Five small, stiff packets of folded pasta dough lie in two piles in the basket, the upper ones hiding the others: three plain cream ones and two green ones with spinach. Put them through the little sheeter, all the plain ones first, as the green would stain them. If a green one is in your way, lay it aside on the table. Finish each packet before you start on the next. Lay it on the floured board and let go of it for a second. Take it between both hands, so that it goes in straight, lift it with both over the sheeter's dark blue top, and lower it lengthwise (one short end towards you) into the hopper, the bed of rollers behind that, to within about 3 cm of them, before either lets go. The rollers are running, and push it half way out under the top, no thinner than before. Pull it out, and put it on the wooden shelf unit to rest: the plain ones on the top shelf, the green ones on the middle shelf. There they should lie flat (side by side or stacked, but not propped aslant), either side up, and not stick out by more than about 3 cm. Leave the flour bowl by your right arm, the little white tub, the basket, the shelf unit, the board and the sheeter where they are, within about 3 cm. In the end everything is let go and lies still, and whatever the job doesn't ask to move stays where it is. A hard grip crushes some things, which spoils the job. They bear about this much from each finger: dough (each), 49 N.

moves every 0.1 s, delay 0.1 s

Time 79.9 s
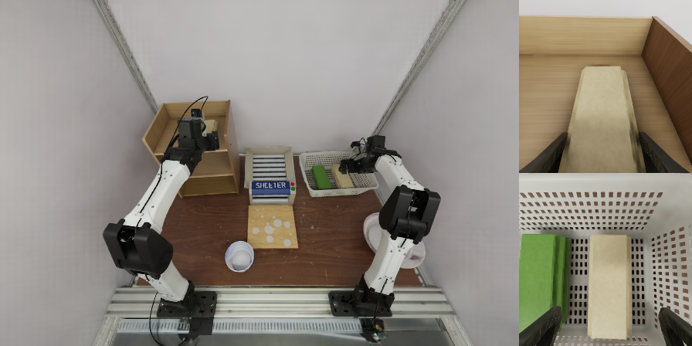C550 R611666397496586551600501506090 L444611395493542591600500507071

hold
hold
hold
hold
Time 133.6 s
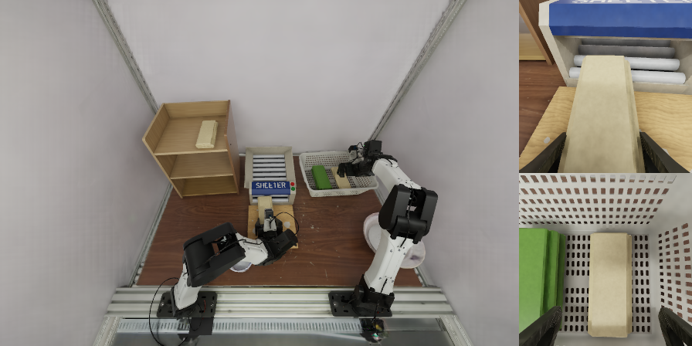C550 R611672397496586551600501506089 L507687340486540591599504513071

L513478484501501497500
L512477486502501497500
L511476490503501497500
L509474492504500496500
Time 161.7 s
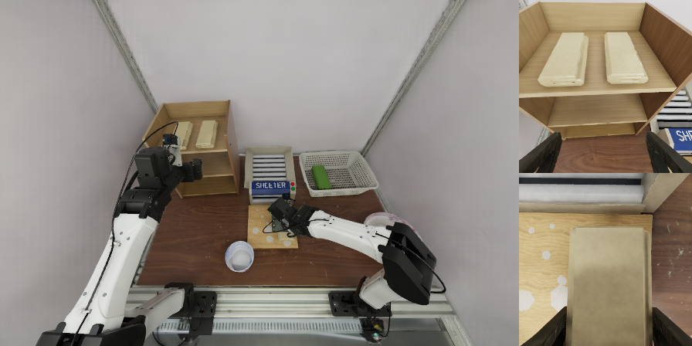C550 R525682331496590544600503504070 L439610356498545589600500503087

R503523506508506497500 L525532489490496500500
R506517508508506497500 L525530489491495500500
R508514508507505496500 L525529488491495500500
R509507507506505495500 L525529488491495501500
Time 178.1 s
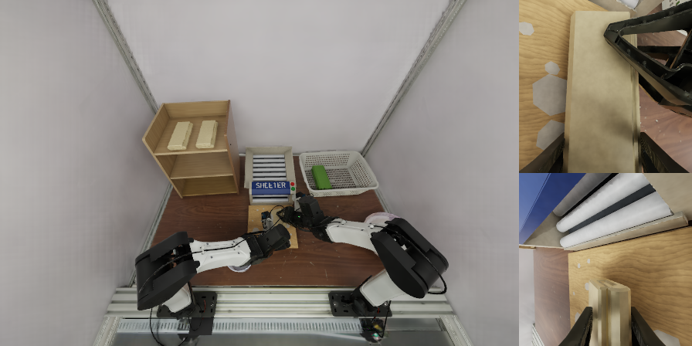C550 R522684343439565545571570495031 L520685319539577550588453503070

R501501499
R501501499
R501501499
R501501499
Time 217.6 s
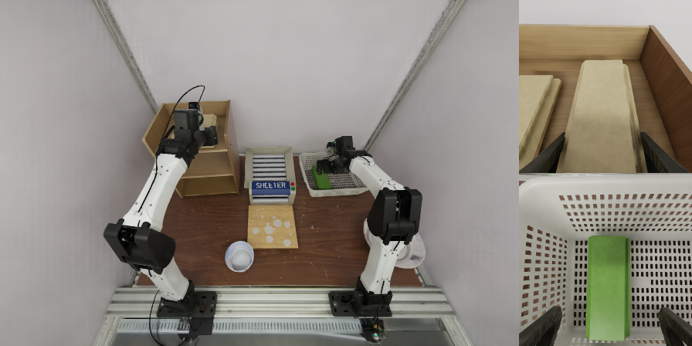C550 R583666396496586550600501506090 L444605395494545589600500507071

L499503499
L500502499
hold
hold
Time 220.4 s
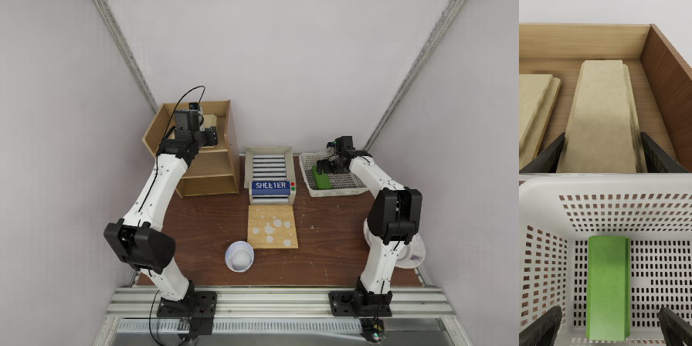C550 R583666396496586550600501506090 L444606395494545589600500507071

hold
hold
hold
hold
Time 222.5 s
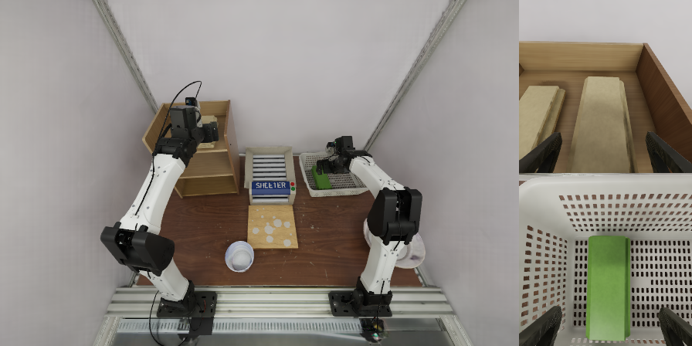C550 R583666396496586551600501506090 L444600394494540591600499507087

R500509504 L501523501493500501500
R499517507 L501518498494500501500
R499526510 L500510495496500501500
R499538512 L501504488
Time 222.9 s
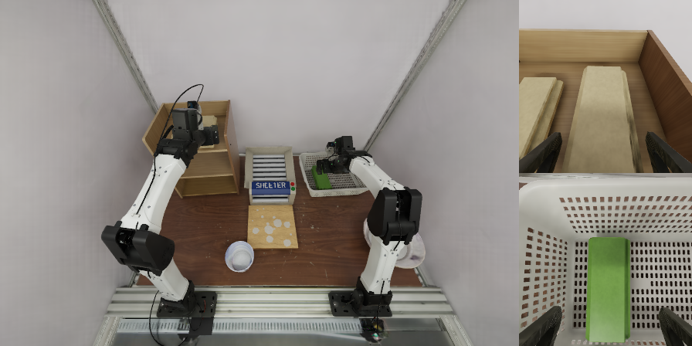C550 R583666397496585552600501506090 L444605394494545589600500507087

R499549514 L501499481
R499555513 L502489470
R499553510 L502477461504500500500
R499544508 L501472459505499500500
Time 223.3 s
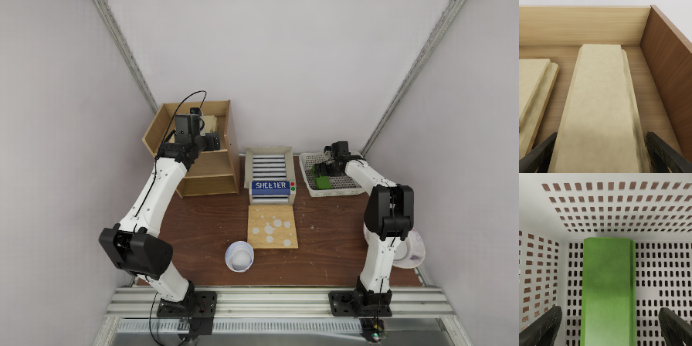C550 R583678400496586550600501506090 L445608387495549587600501506087

R499536507 L500475461505499500500
R499525507 L499482469503498500500
R499520505 L498490475
R499517503499501500494 L498494485
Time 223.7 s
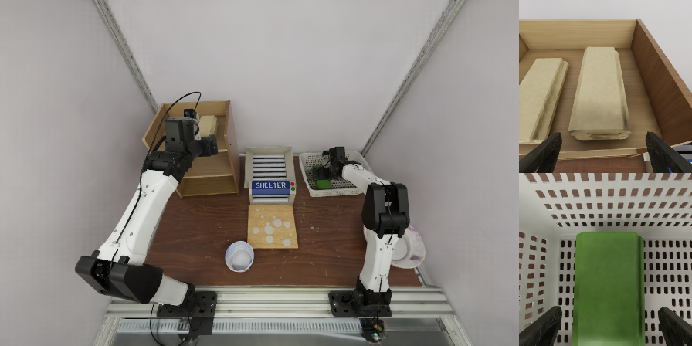C550 R583682401496585552600501506090 L446602377495546589600501505087

R499518501499501500494 L497496491
R499519500498501500489 L497495495
R499519499497501500489 L497494495
R500515500498501500489 L497493495502498499500
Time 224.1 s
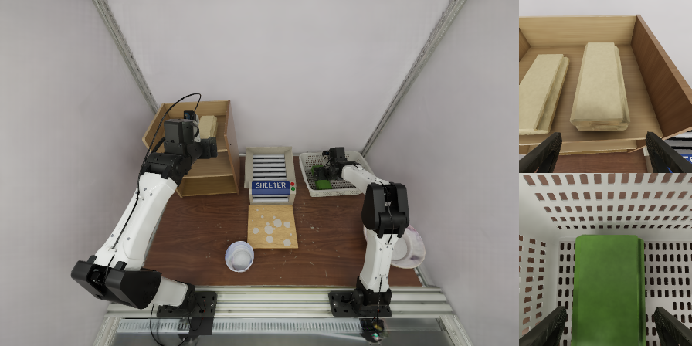C550 R583684401496585552600501506078 L446603376495547588600502505087

R500510500498500500489 L497493496502498499500
R500503500500500500489 L498493496
R500501501500500500489 L498494497
R500501500500500500494 L499496499
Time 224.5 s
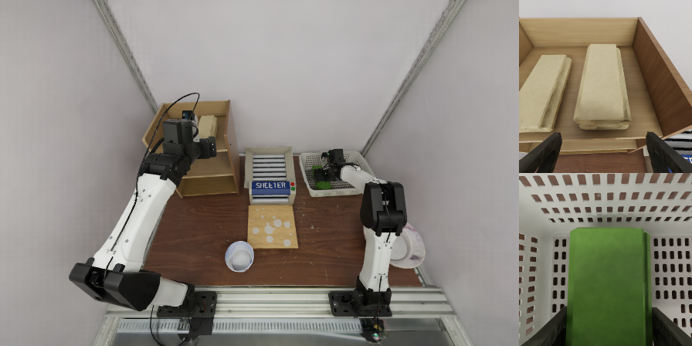C550 R583687401496586551600501506070 L445601375494546589600501507087

R500500501500500500494
R500494502500500500494
R500487503500500500504
R500476504
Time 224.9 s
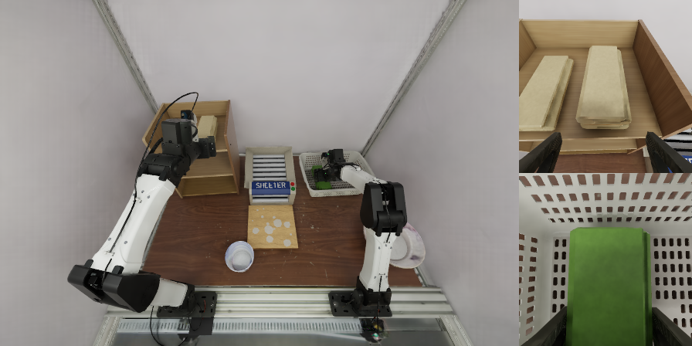C550 R583687401496586551600501506070 L445601375494546589600501507087

R500465505
R500453504
R500445505503500500500
R500449504504500500500
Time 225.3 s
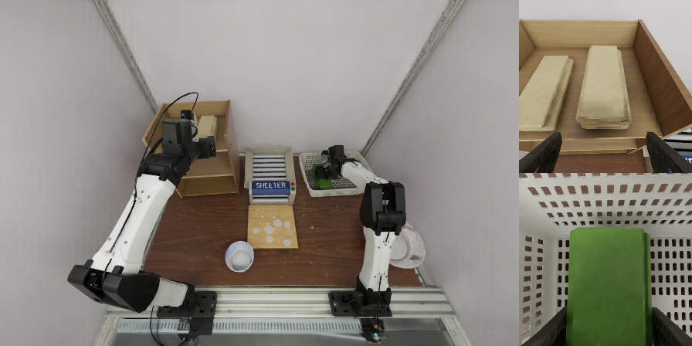C550 R583682401496588548600501506070 L445601375494546589600501507087

R500452501504500500500
R500454500504500500500
R500452500504500500500
R500450503506500500500
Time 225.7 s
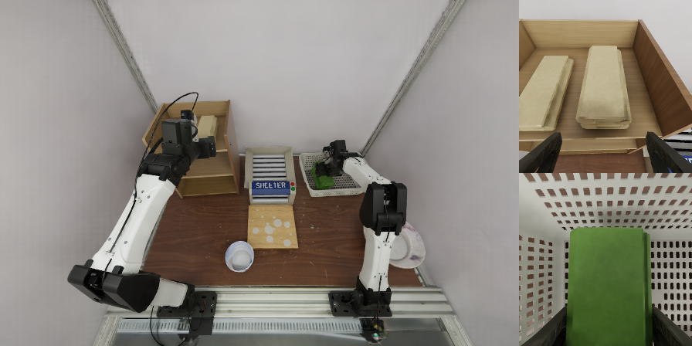C550 R583676401497589545600501506070 L445601375494546589600501507087

R500454503507500500500
R500458502507500500500
R500458501506500500500
R500454503507500500500
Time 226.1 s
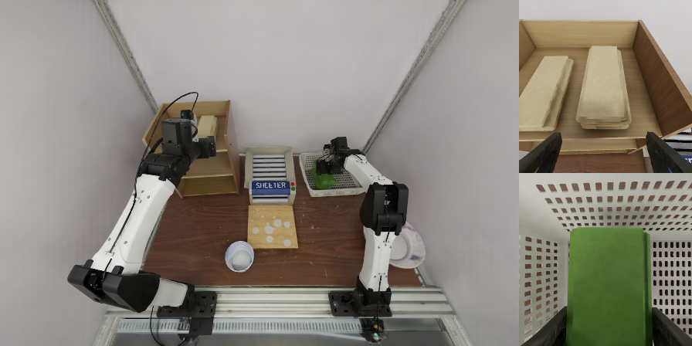C550 R583674400497590544600501506070 L445601375494545589600501507087

R500451505508500500500
R501453505509500500500
R501458503508500500500
R501462502507500500500
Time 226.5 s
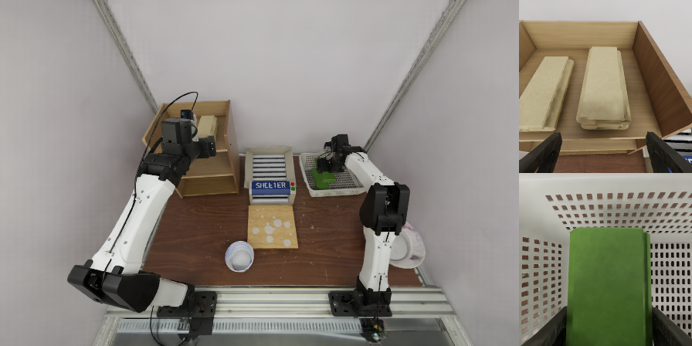C550 R583671400497589545600501506070 L445601375494545589600501507087

R500461503508500500500
R500461505508500500500
R500461505509500500500
R500461506509500500500
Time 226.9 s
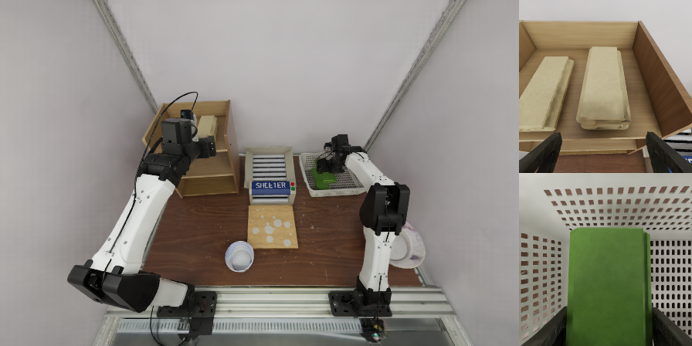C550 R583670400497590544600501506070 L445601375494545589600501507087

R500465505508500500500
R500470504507500500500
R500480502505500500500
R500494500
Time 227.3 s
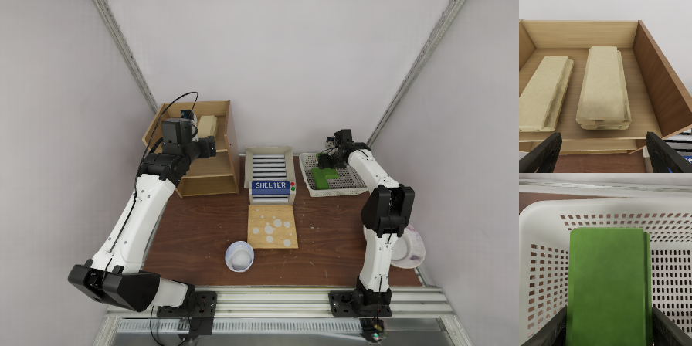C550 R583660401497586551600501506070 L445601375494545589600501507087

R501504500
R500509500
R500509500
R500509500
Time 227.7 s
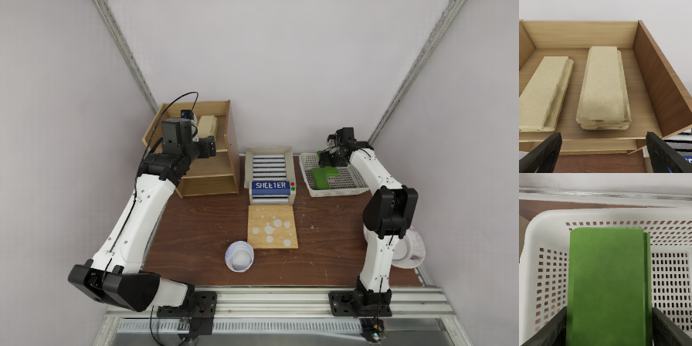C550 R583659401497586552600501506070 L445601375494545589600501507087

R500508500
R500508500
R500507500
R500507501
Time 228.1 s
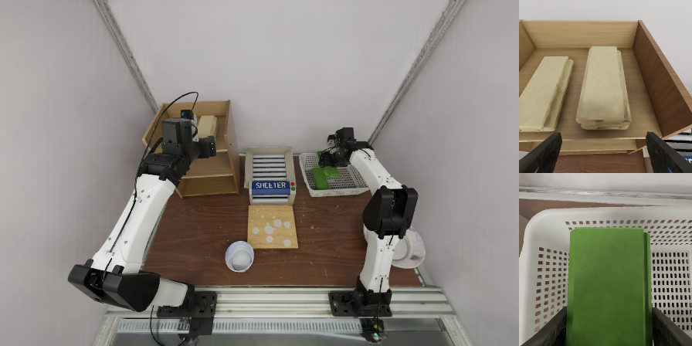C550 R583659401497586551600501506070 L445601375494545589600501507087

R500505501
R500504502
R500504501
R500504501
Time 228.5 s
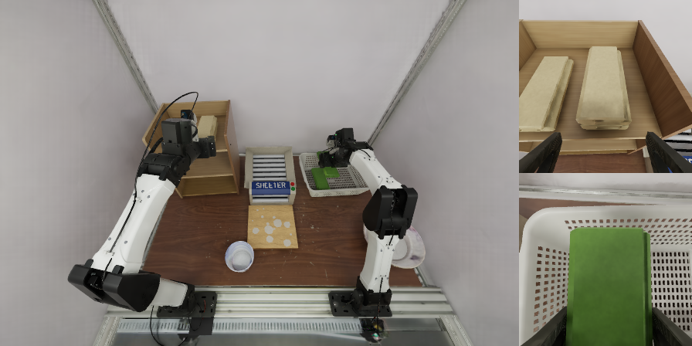C550 R583660401497586551600501506070 L445601375494545589600501507087

R500504500
R500504500
R500503500
hold
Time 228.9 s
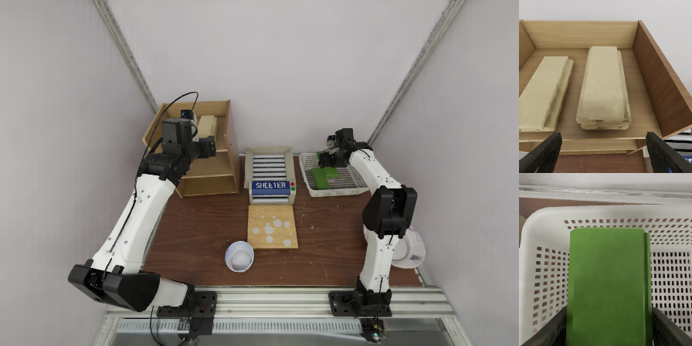C550 R583660401497586551600501506070 L445601375494545589600501507087

hold
hold
hold
hold
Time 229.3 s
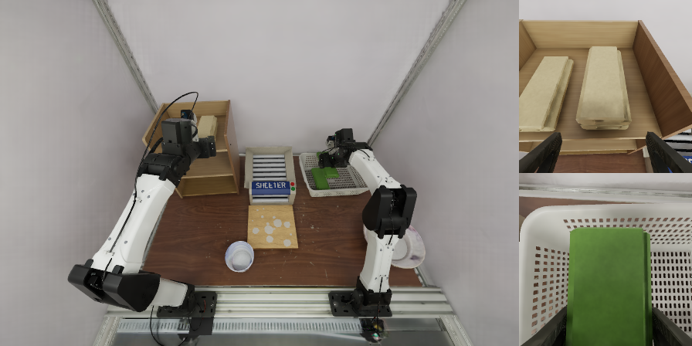C550 R583661401497586551600501506070 L445601375494545589600501507087

hold
hold
hold
hold
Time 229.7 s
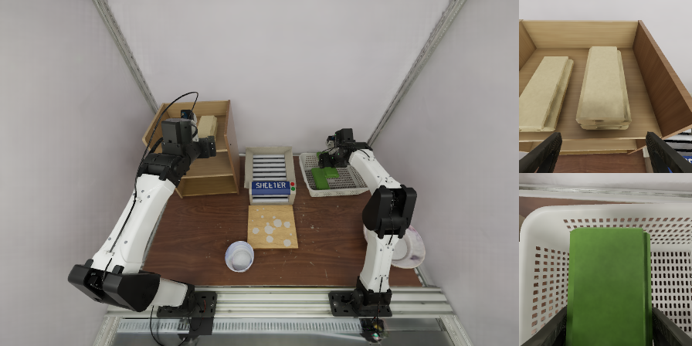C550 R583661401497586551600501506070 L445601375494545589600501507087

hold
hold
hold
hold
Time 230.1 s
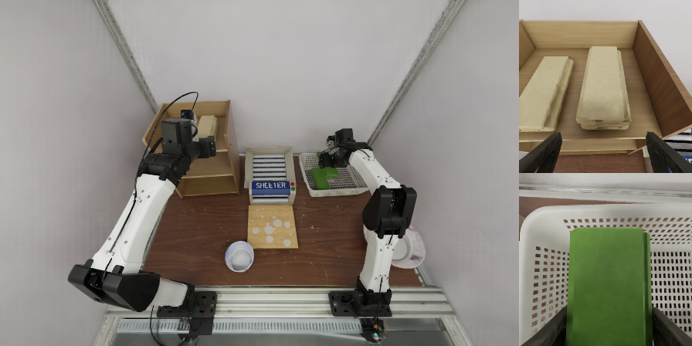C550 R583661401497586551600501506070 L445601375494545589600501507087

hold
hold
hold
hold
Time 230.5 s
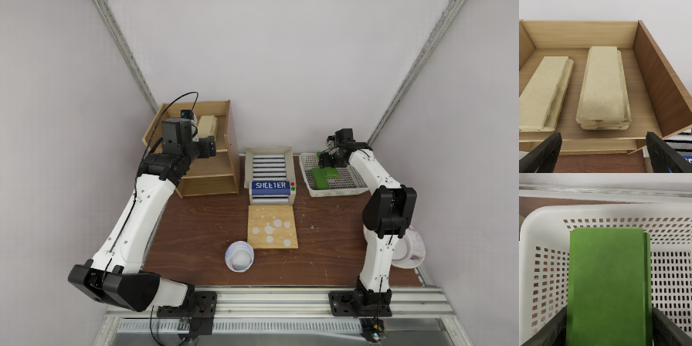C550 R583661401497586551600501506070 L445601375494545589600501507087

hold
R499493499
R498487498
R494480492500501500500
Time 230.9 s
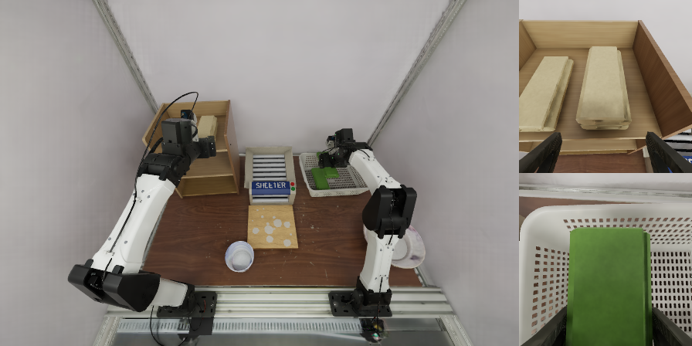C550 R583661401497586550600501506070 L445601375494545589600501507087

R490473488
R482473478
R474472469501502500500
R469471462503502501500
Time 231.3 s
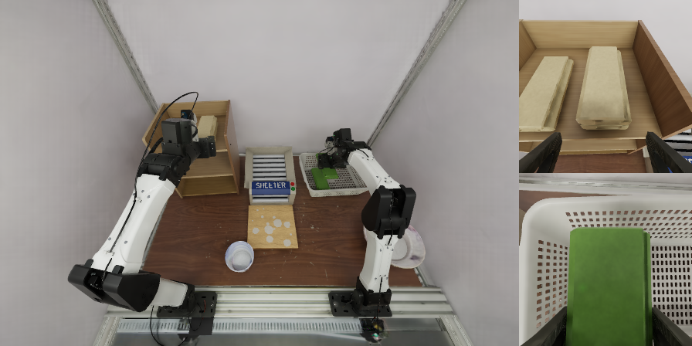C550 R579661397498588547600500505070 L445601375494545589600501507087

R469471461504502501500
R471474463505503501500
R473477467505504501500
R474479468506504501500
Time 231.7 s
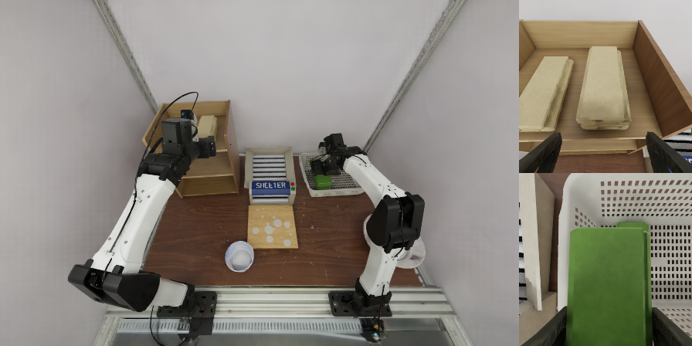C550 R568658384497589546600500506070 L445601375494545589600501507087

R474479468506504501500
R474479467506504501500
R474479468506504501500
R475480468506505501500
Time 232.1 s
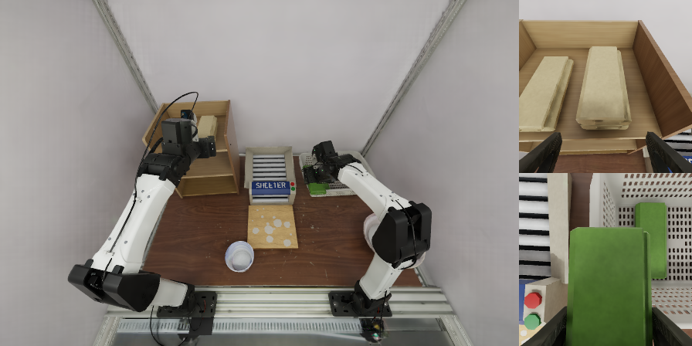C550 R558657373497589546600500506070 L445601375494545589600501507087

R476482468505505501500
R477483467505505501500
R477484467504506501500
R478485465504506500500
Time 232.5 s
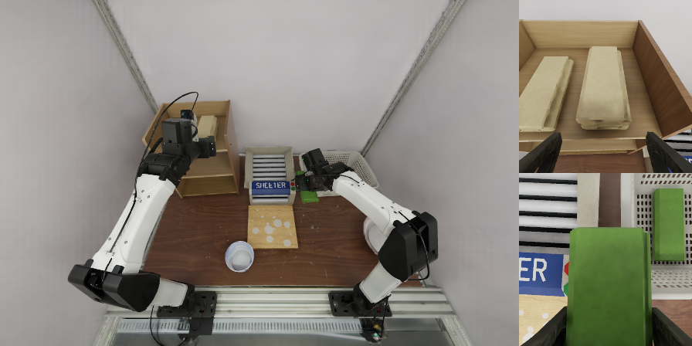C550 R548656362497588547600500506070 L445601375494545589600501507087

R479485464504506500500
R481487462503506499500
R483488462502506499500
R484490463502507499500
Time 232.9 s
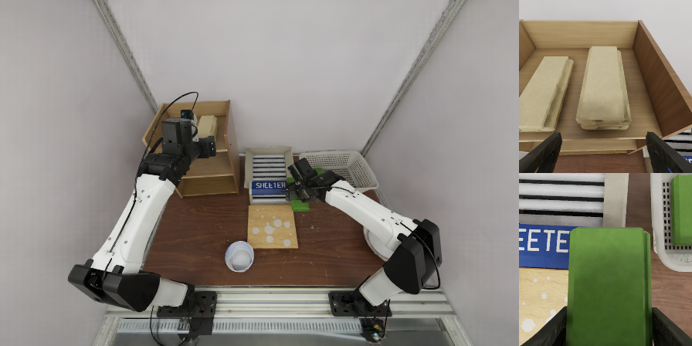C550 R537655352496587549600501506070 L445601375494545589600501507087

R485493462502507499500
R487499463502507498500
R489505465502507498500
R493514471502506498500
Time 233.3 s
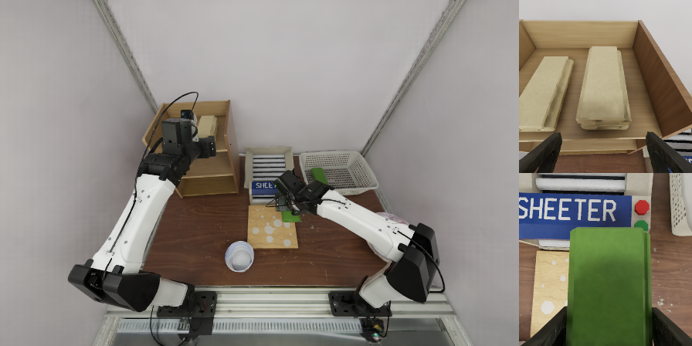C550 R527657340497588548600501505070 L445601375494545589600501507087

R497521477503506498500
R501527487504506499500
R501529495505506500500
R501530502506505501500
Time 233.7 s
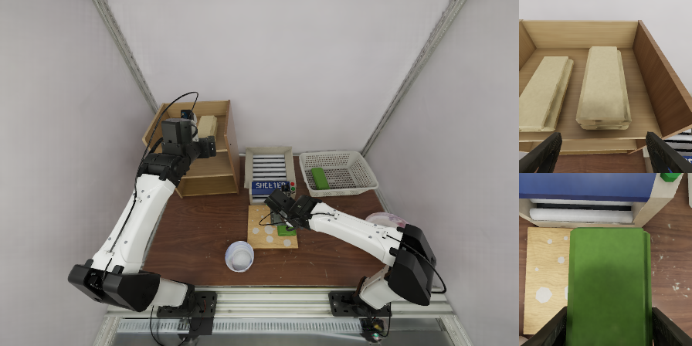C550 R525669333500589546600499503070 L445601375494545589600501507087

R500532505506504501500
R499535506506503500500
R499536506505502500500
R499530506505502500500 L503500495
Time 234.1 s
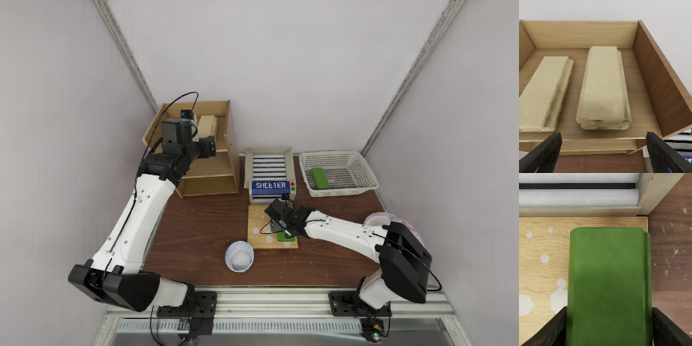C550 R526682332500589546600500501070 L445601375494545589600501507087

R499524506505502500500 L506500491
R498516507505502500500 L511500483
R499513506505502500500 L512501474
R501506505504502499500 L514503465
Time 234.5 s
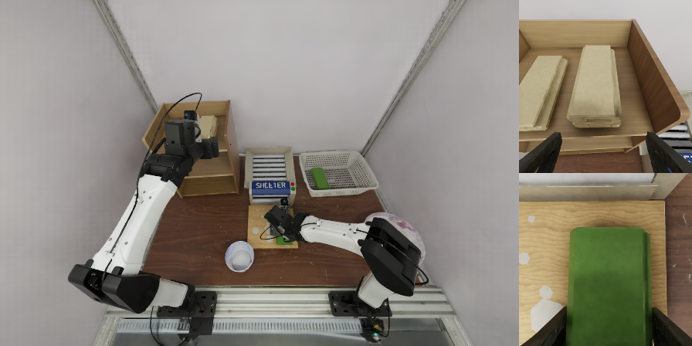C550 R525690333499588548600501501070 L450601373496546589600501504087

R503502503504502498500 L516504461499497500500
R504500502503502498521 L518511464498497500500
R505500501502502497521 L519518468496496500500
R507501500502502496514 L518528474493496501500
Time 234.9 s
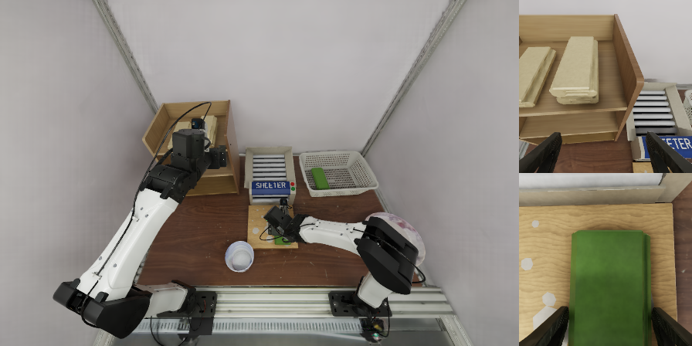C550 R524690335497586550600504500089 L459602362499546589600500501087

R508502497500501495500 L518533478492495501500
R508496496500501497500 L516535481492495501500
R507490496499500499500 L516535482492495501500
R506480497498500502500 L517535483492495501500
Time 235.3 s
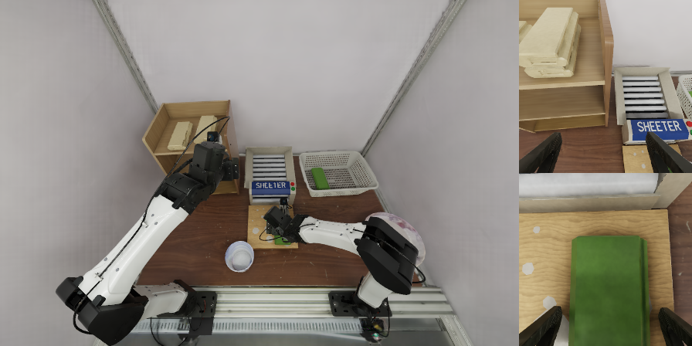C550 R525690335499586551600502499089 L468612356500553585600500500087

R505470498498500506500 L518536484491495501500
R506467502498500511494 L518540485491496502500
R507469505498499515494 L518543485490496502500
R513477509497499519489 L518542485490496503500
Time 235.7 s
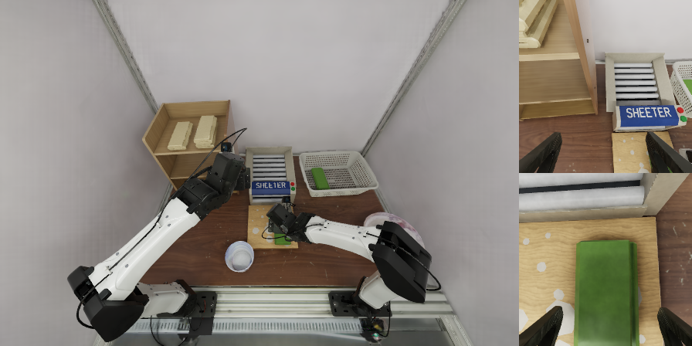C550 R526681336492585553599510498084 L478621352501559581600499500087

R516485509496498521489 L519540485491496502500
R514489510496496524489 L518540485491496503500
R508487512498494526489 L517540484491496503500
R503486513500493528489 L517540484491496503500
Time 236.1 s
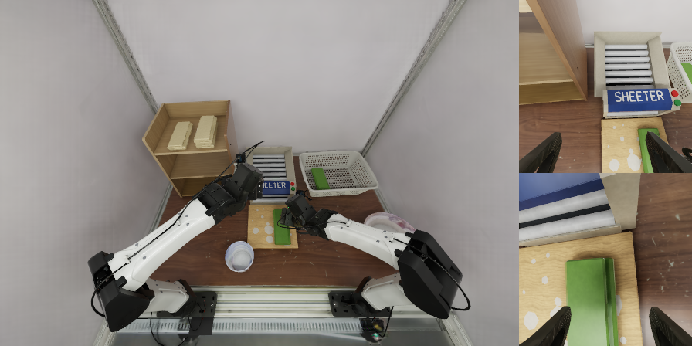C550 R535679339479584550595529492068 L488631348502565576600499498087

R501484513501493529489 L516540483491496503500
R500484513501492530489 L516540482492496503500
R499484513502492530492 L515540481492496504500
R497483511503492528500 L515540481492496504500
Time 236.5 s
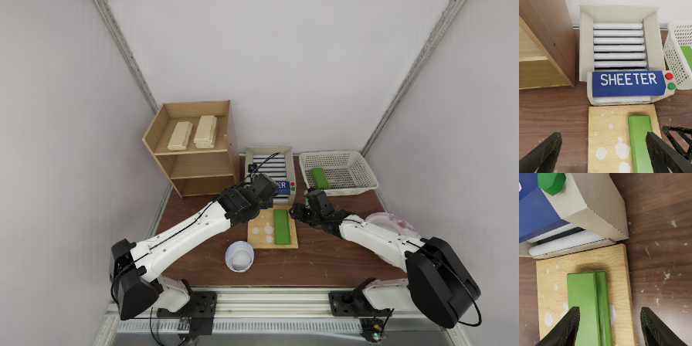C550 R541678344460577550585551489053 L497641343503571570600498498087

R495483509504492525500 L514540481492496504500
R491483505505492519500 L513540481493496504500
R489484503504493513500 L513539480493496504500
R489487500503493509500 L513540479493497504500
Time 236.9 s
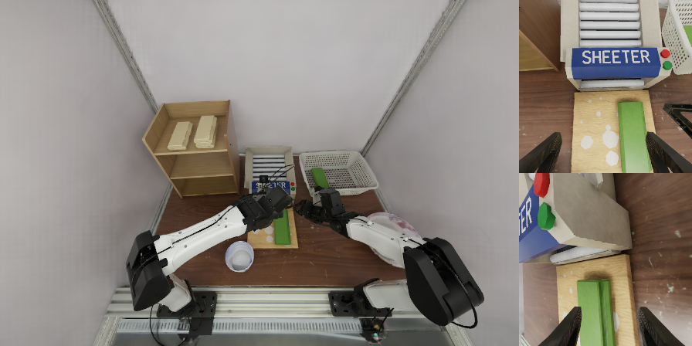C550 R542676346447568550576565492052 L506651337503576565600498498087

R492490500503495506500 L513539479493497504500
R494491500502496505500 L513539478493497504500
R495492500502497504500 L513539477493497504500
R497494500502497503500 L513537477494498503500
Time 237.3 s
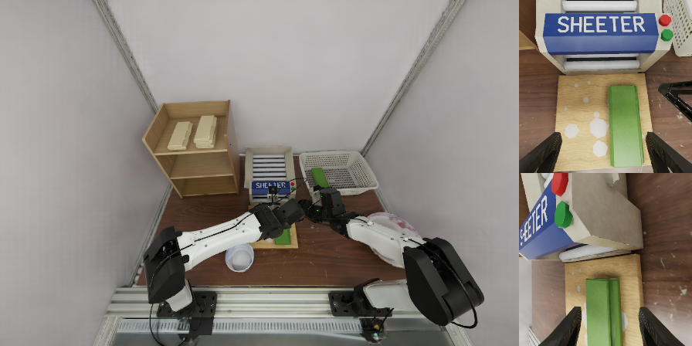C550 R540675346443566549574567495052 L513662331502580560600499498087

R498495500501498502500 L512533479494498502500
R499497500 L508526484496498502500
L505523487496498502500
L503520489497498503500
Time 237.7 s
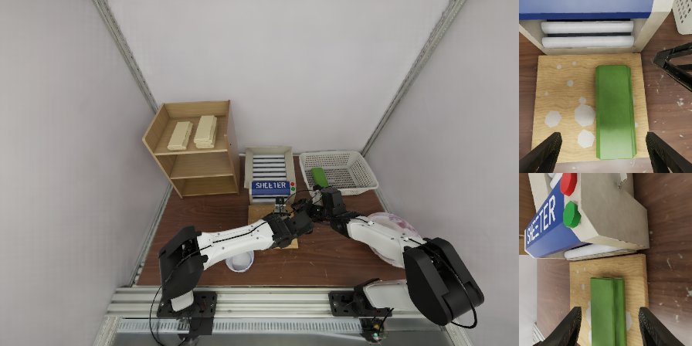C550 R540674346441564548572569496052 L519670326502583556600499498087

L502517490497498503500
L501515491497498503500
L500511493498499502500
L499508494
